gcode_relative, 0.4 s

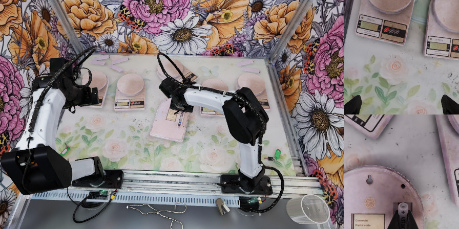R 342 -44 68, 44 -11 -89, -20 -98 2, 9. L 266 362 194, 40 8 -91, 21 -98 0, 93. Camera -167 -12 842, 51 2 -86, 4 -100 0

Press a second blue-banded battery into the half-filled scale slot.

T1 G91 G1 X-5.6 Y1.3 Z-13.6 A0.0 B0.0 C0.0 S0.0
T2 G91 G1 X0.0 Y0.0 Z0.0 A0.0 B0.0 C0.0 S93.0
